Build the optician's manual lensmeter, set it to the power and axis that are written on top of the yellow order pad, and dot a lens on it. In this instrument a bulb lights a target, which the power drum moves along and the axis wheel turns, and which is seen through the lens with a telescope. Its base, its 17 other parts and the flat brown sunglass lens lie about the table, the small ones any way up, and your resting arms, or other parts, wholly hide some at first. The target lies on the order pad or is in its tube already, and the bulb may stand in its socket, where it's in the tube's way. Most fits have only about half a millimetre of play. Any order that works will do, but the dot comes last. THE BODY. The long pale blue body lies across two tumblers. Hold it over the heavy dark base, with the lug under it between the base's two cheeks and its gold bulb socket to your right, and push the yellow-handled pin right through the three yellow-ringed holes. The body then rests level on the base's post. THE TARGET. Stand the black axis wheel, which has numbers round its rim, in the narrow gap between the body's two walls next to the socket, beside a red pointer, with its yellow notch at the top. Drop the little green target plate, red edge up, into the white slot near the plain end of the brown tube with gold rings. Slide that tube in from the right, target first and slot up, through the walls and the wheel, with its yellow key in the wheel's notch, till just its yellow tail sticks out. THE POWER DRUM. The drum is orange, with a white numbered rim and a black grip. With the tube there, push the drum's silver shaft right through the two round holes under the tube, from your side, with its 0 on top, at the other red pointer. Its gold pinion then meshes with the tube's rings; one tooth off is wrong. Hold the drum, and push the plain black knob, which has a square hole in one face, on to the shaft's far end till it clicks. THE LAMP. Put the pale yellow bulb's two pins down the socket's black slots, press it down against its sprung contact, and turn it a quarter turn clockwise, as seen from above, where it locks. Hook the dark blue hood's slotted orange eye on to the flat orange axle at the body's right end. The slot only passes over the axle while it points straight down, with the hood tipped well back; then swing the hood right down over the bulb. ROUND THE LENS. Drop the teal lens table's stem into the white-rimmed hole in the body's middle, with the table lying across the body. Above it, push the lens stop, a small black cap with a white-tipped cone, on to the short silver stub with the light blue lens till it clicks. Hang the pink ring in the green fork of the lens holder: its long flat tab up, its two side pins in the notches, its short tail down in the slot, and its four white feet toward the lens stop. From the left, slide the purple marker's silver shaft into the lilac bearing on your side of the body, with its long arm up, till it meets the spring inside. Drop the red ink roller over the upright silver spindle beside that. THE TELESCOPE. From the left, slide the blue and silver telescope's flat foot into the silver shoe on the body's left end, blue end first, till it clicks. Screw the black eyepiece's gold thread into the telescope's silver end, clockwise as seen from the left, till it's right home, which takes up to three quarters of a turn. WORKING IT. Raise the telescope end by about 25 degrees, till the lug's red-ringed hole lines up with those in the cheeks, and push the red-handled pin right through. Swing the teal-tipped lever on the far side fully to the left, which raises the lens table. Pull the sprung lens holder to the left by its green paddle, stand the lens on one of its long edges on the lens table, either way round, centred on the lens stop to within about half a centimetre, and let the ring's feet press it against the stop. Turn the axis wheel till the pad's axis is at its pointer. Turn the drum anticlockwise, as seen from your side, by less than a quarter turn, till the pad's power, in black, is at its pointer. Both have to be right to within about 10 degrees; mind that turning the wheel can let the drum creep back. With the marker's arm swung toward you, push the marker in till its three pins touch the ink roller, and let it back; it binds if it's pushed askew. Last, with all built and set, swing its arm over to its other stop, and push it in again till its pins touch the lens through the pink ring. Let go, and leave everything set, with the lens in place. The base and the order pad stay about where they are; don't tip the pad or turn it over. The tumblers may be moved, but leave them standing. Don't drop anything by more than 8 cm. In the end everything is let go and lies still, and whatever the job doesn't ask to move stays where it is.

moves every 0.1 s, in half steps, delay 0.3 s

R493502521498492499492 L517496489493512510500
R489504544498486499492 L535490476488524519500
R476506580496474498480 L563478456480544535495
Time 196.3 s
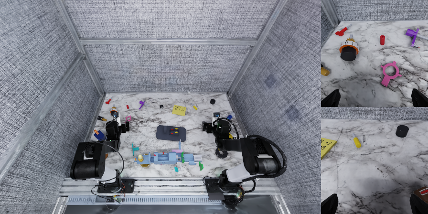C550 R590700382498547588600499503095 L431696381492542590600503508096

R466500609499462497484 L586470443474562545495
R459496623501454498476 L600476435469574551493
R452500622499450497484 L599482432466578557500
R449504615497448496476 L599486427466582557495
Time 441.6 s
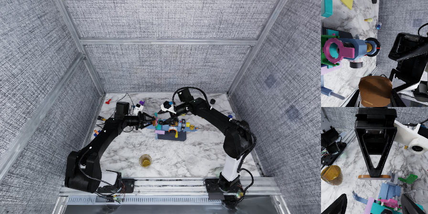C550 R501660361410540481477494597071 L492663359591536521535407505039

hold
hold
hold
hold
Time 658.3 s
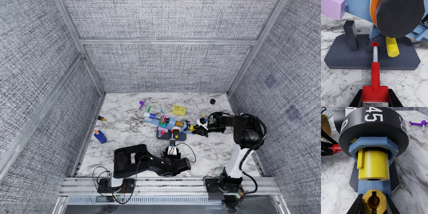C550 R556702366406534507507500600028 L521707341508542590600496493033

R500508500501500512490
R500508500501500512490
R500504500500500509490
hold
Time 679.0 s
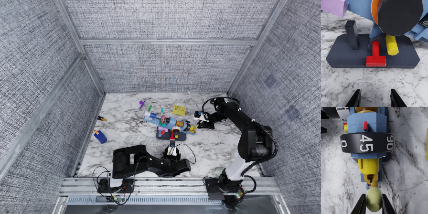C550 R563689366442581506510500599021 L520707340508542590600497492040

R487504486496496507490
R486504484495496509490
R489502487496496507490
R492502489497496505490
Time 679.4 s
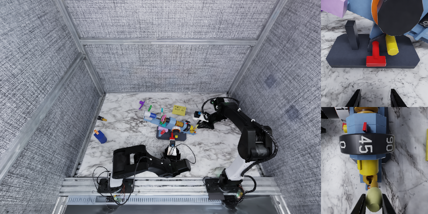C550 R563689367442581507510499599021 L520707340508542590600497492040

R497500494
R498500495
R500500496
R500502496
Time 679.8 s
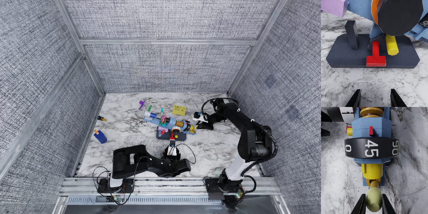C550 R561689365439579505509500600021 L520707340508542590600497492040

R500502496
hold
hold
hold
hold
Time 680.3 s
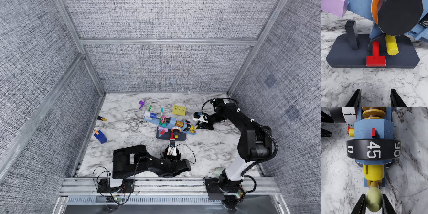C550 R561689365439579505508500600021 L520707340508542590600497492040

R502500501491520500490
R501500503484538501490
R503498504478554502490
R502492513479562501490
R505494521478566500490
R506496523478568500490
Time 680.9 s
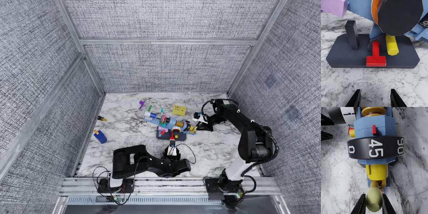C550 R561690363439579504516507598021 L520707340508542590600497492040

R509500525477570497490
R511500526477572497490
R512498529477572497490
R514498530479572496490
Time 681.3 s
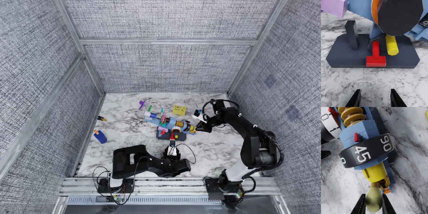C550 R560689362440579511543520588021 L520707340508542590600497492040

R515498528479572496490
R515496528479574496490
R514496530479574496490
R514496530479574496490
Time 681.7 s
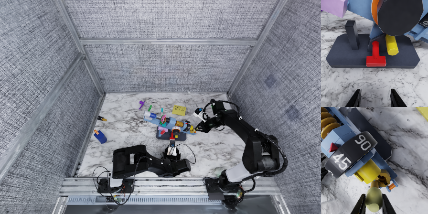C550 R560690362444581517567532567021 L520707340508542590600497492040

R516496531481574497490
R516496529482576495490
R516494529482576495490
R516494529482576495490
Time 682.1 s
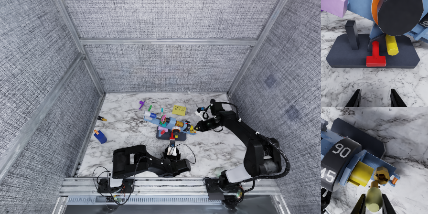C550 R560690362451585520584539538021 L520707340508542590600497492040

R518494530491556495490
R518490530498538495490
R516488529505524494490
R514488530508516493490
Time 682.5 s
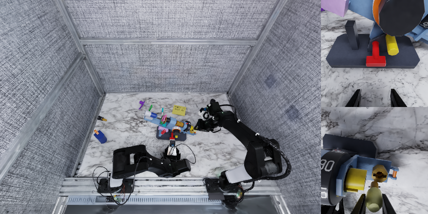C550 R560690362459588522591542504021 L520707340508542590600497492040

R512488529510512494490
R512488529510508494490
R508486527512506495490
R505486525511504497490
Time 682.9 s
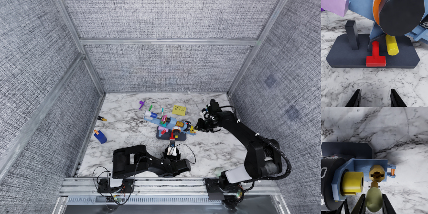C550 R560691362461589523591541493021 L520707340508542590600497492040

R501488521509502500490
R500492513
R498496508
R498498504
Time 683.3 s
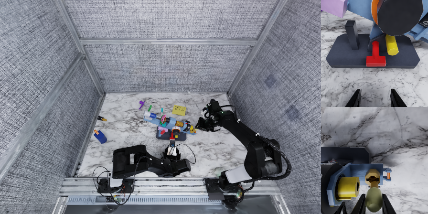C550 R562690364465590527592539491021 L520707340508542590600497492040

hold
hold
hold
hold
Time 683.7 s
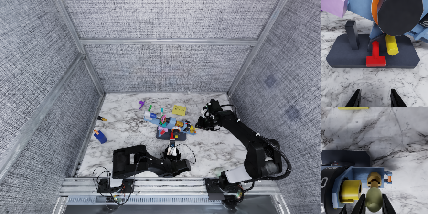C550 R562689366465589529592539492021 L520707340508542590600497492040

hold
R496502498
R496504498
R496506498
R496508498
R496508498498498499490
R497510496
R496512495
R496514495
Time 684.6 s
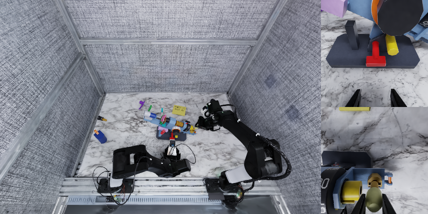C550 R562689366464589530592539493021 L520707340508542590600497492040

R496516495
R496518495
R495522493
R495526493
R493530492494500499490
R496534491492500498490
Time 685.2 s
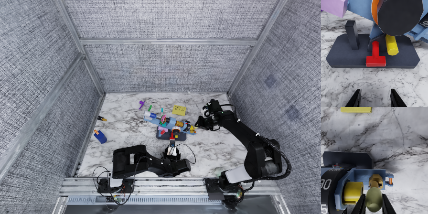C550 R561689367464588531592540493021 L520707340508542590600497492040

R496538487490500497490
R498538486490500497490
R498534486490500497490
R500530487492500498490
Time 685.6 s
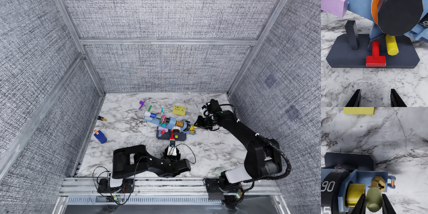C550 R560689368463588532591540494021 L520707340508542590600497492040

R500530487492500498490
R500530487492500498490
R501530485492500498490
R500526487492500498490
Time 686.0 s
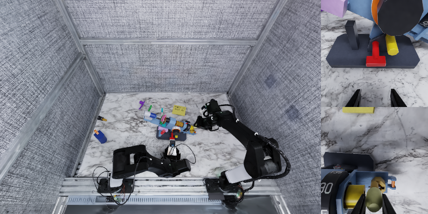C550 R560690368463588531591540494021 L520707340508542590600497492040

R500520487492500498490
R500518487492500498490
R500516487492500498490
R500516487492500498490
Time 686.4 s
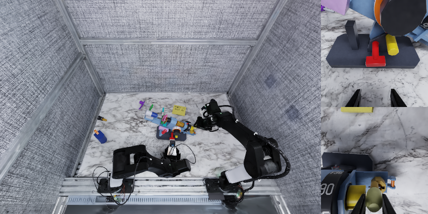C550 R560691368463588531591540494021 L520707340508542590600497492040

R500516487492500498490
R500514487492498498490
R500514487492498498490
R500516487492498498490
R500514487492498498490
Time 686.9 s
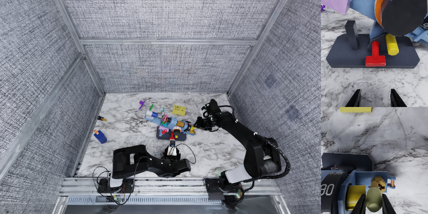C550 R560691368464588531591540493021 L520707340508542590600497492040

R500514487492498498490
R500514487492498498490
R500516487492498498490
R506512488493500501490
R511510488492500503490
R514508487493500505490
R516506486492498507490
R515504483494496508490
R515500483494496508490
R513500484495496504490
R509496487496496503490
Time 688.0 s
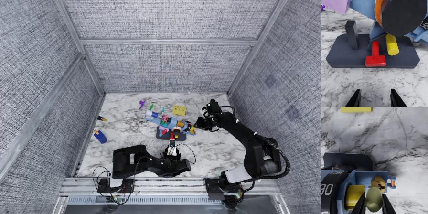C550 R561692367461587531590543493021 L520707340508542590600497492040

R506496488
R506496488
R506496488
R506496488
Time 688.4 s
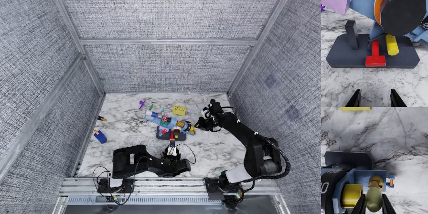C550 R562692367459586530589545492021 L520707340508542590600497492040

R506496489
R504496493
R501494498
R504494500
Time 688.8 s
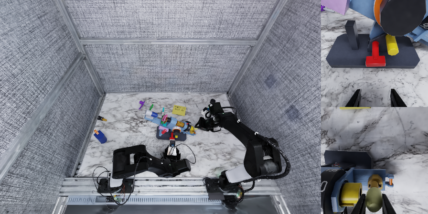C550 R562692366458586528589545493021 L520707340508542590600497492040

R504494500
R504494500
R504494500
R504496500
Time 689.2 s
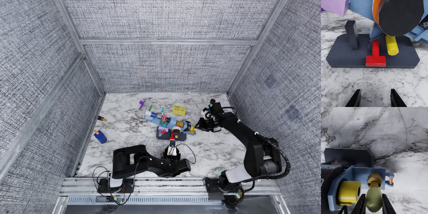C550 R562692365457586527589546493021 L520707340508542590600497492040

R502498501
hold
hold
hold
hold
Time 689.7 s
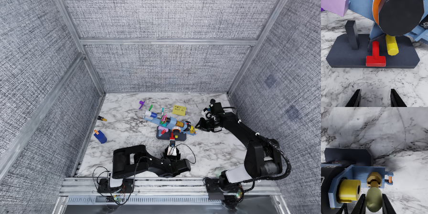C550 R562692365457586527589546493021 L520707340508542590600497492040

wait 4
R503500504
R498498504
R495498502502500496490
R493498501
R495498502502502496490
R495498502
R495500502501502498490
R495502502
R495502502
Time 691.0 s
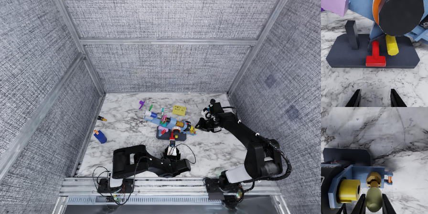C550 R562692365459587528590544493021 L520707340508542590600497492040

R494504503
R494506503
R492508503
R490512502
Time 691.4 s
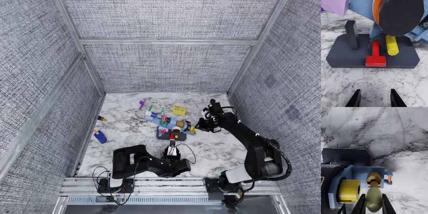C550 R562692365460587528590543493021 L520707340508542590600497492040

R489514503
R489516503
R490518502
R488520501
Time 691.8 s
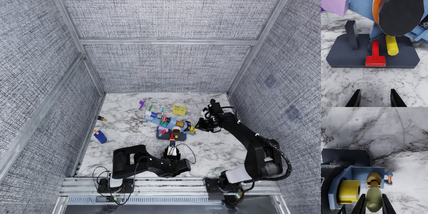C550 R562692365461587529590543493021 L520707340508542590600497492040

R490520502
R490518502
R493514501
R493514501
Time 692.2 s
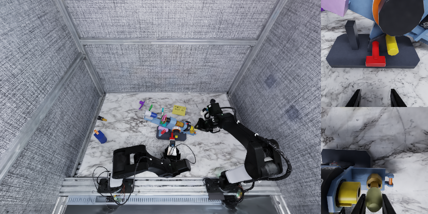C550 R561693365461587529590543494021 L520707340508542590600497492040

R493514501
R493514501
R493512501
R495508502
R497504501
